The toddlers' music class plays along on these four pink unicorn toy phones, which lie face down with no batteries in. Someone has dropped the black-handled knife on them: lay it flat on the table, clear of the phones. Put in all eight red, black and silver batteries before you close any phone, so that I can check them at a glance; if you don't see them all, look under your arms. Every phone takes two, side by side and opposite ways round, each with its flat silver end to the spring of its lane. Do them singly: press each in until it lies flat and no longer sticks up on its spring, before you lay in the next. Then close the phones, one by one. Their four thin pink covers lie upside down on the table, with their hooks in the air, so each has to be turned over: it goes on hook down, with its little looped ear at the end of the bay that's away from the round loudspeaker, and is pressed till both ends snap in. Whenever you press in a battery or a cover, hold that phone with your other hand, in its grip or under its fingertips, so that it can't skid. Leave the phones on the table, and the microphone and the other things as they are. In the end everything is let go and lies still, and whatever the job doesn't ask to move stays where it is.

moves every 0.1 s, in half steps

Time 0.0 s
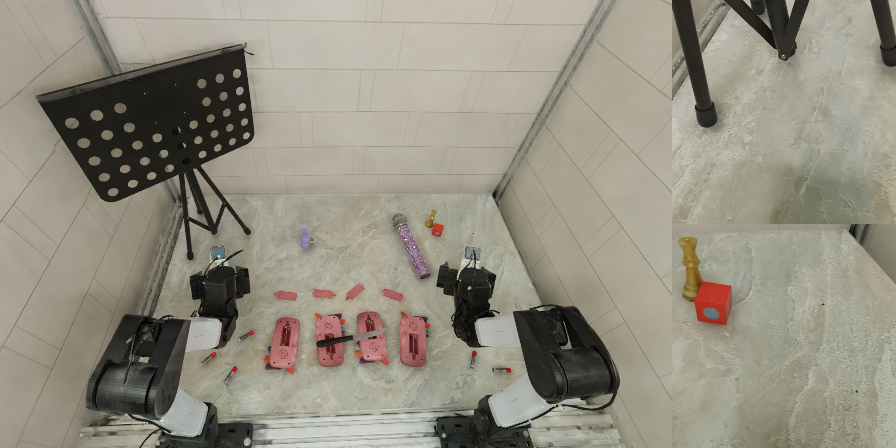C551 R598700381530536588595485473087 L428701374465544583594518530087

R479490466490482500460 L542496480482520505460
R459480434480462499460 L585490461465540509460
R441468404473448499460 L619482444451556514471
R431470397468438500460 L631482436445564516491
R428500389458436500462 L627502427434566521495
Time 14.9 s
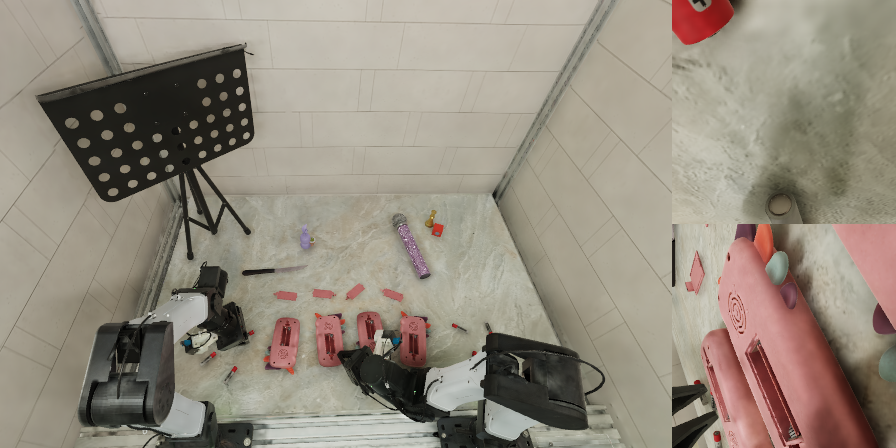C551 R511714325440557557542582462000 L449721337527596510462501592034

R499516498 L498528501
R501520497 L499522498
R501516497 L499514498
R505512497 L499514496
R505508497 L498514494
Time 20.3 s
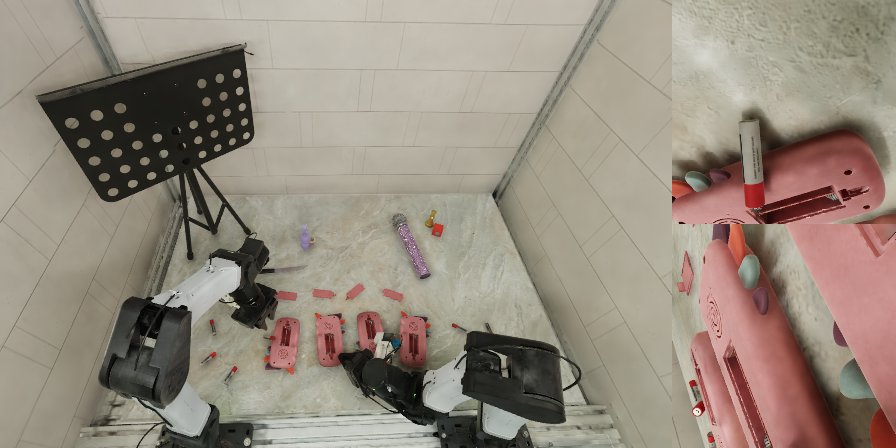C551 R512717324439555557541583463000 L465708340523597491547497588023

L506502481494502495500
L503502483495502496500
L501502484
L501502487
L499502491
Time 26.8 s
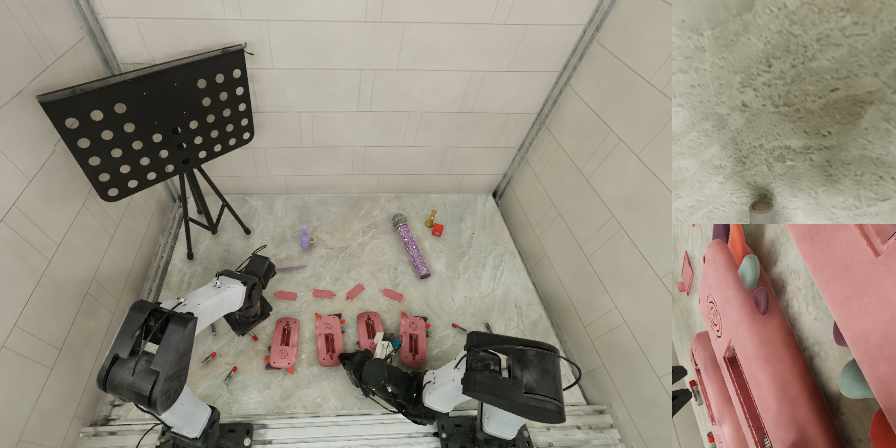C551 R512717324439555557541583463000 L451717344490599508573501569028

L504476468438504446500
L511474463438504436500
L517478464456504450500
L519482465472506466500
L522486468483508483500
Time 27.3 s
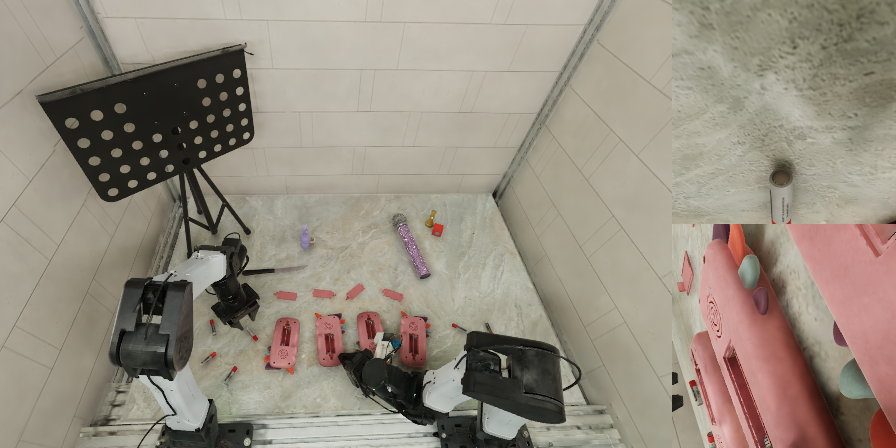C551 R512717324439555557541583463000 L450715342517597483572500569028

L515488480490504490500
L508490487494502495500
L506492491495502496500
L503492493
L503494498
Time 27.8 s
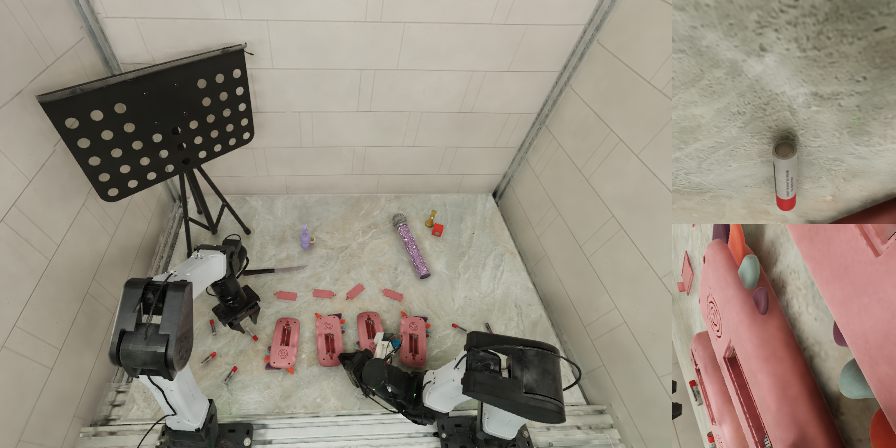C551 R512717324439555557541583463000 L451714340520596479574500568028

hold
hold
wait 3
L498512501500498500500
L498522501500496500500
L498538501
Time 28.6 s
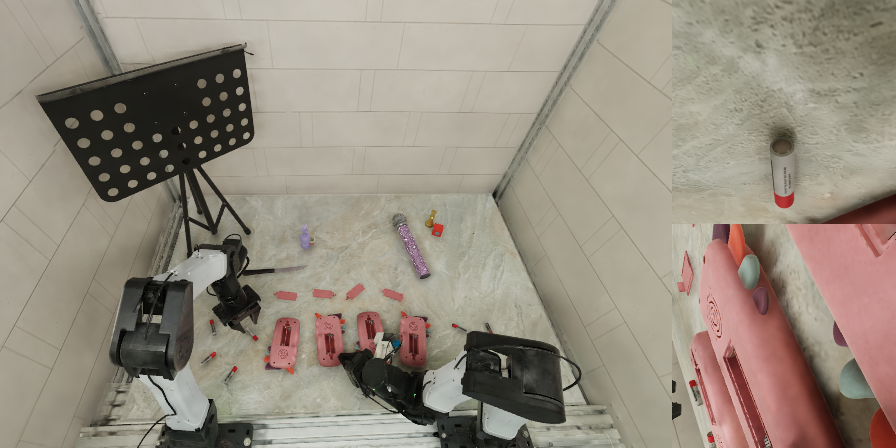C551 R512717324439555557541583463000 L452714341520596479574499568028

L497552499
L497552495
L497544499
L497536502
L496532501
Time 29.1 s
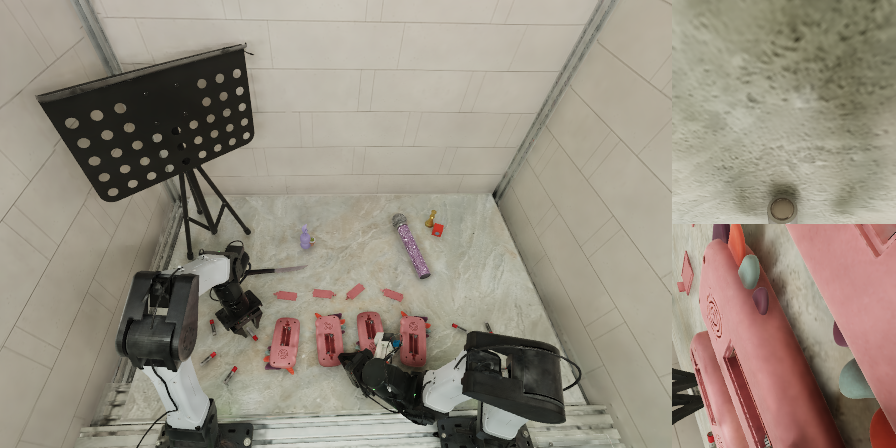C551 R512717324439555557541583463000 L452721340520596478574500568028

L496526498
L497520495
L498514497
L497512495
L497512492
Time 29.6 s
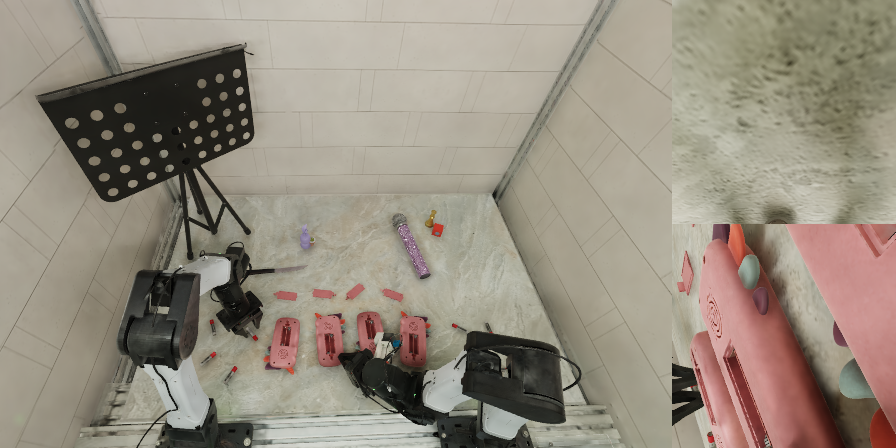C551 R512717324439555557541583463000 L452722341520596479574499568028

L497512492
L498510494
L498508497
L498508497498498501473
L498508497498498501473
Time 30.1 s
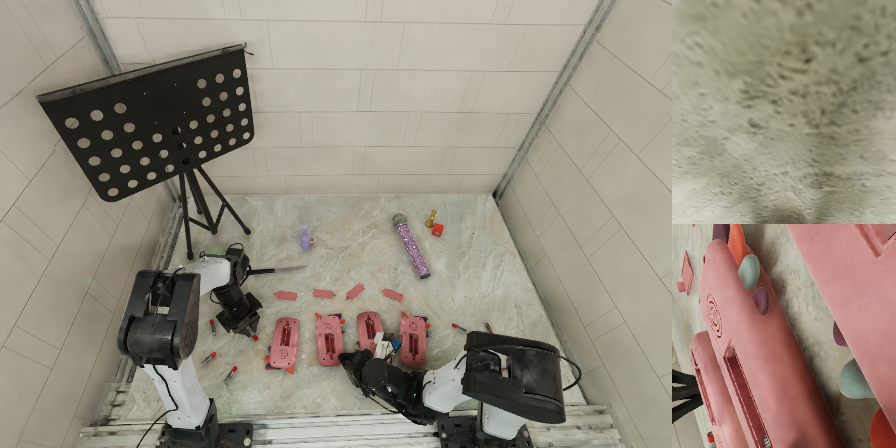C551 R512717324439555557541583463000 L452723340520596479573500568011

L499508498500498500490
L499508498500498500492
L499508498498500501492
L499508498499500503492
L502474499
L504440499501502502492
L525420497503514505492
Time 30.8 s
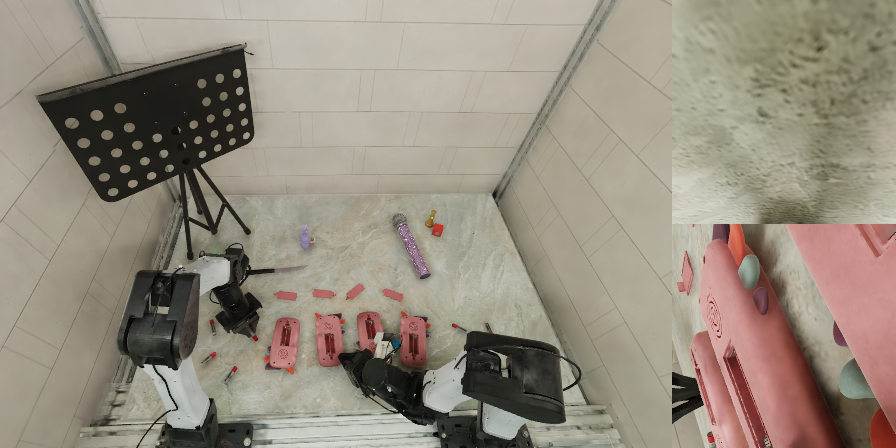C551 R512717324439555557541583463000 L452721340520595478573500568009

L548406499508524509492
L580418493516538513492
L596436485517546517492
L610454480522550518492
L617462487527550518492
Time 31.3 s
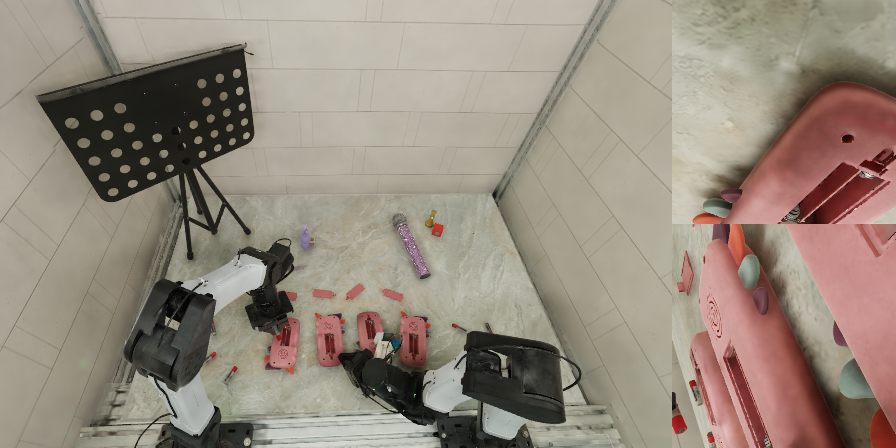C551 R512717324439555557541583463000 L472712336507598481591501542009

L623464495535546515492
L625466506538542510492
L619474510536532507492
L611486513531522506492
L588494515525512505492
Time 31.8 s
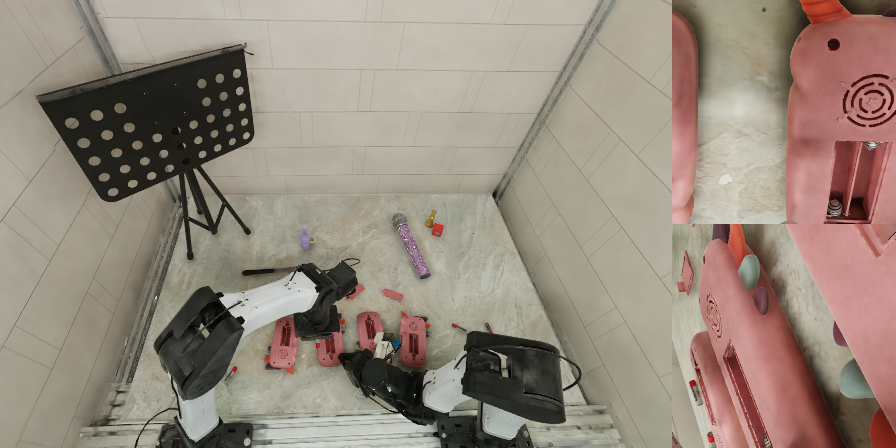C551 R512717324439555557541583463000 L496709333499600496599501515009

L575498517523506501492
L546502517517502500492
L528504520514498500492
L515498519512498499492
L511490519511498498492
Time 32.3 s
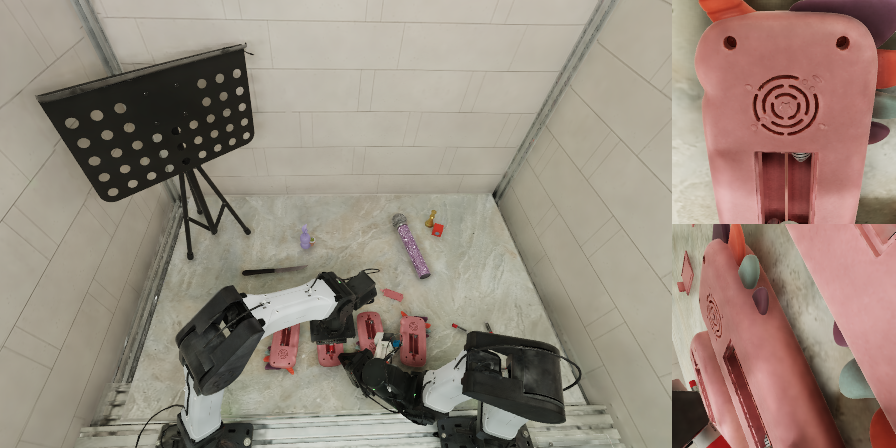C551 R512717324439555557541583463000 L505713333498600502599502512009

L509486516509500499492
L506486513509500499492
L506486513507500500492
L506486513507500500492
L507486510506500498492
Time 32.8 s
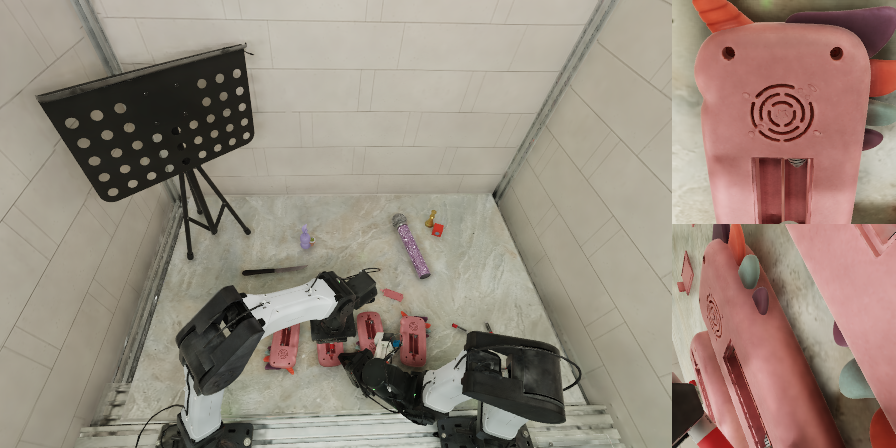C551 R512717324439555557541583463000 L505712334498600504599502512009

L506490508
L502494503
L502494503
L503494501
L503494501
L502496499
L500496500
L500496500
L500496500
L500496500
hold
L500496500
L500496500
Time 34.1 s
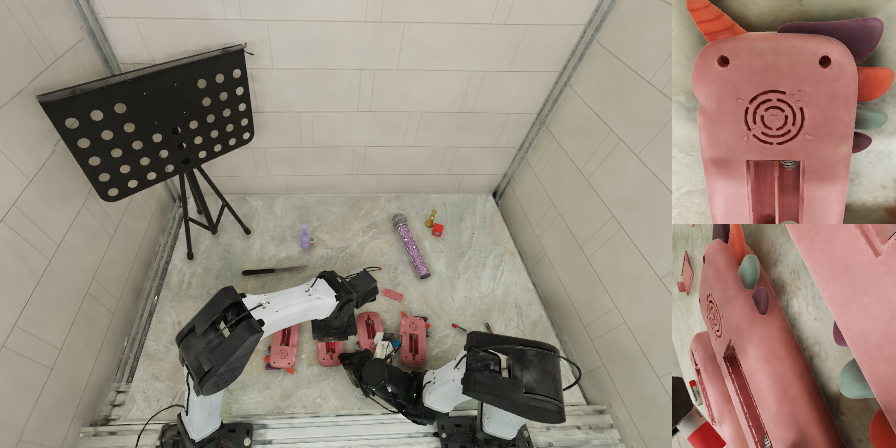C551 R512717324439555557541583463000 L506712334498600505599501512009

hold
hold
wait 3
L498518501
L497532502501502502492
L496532501
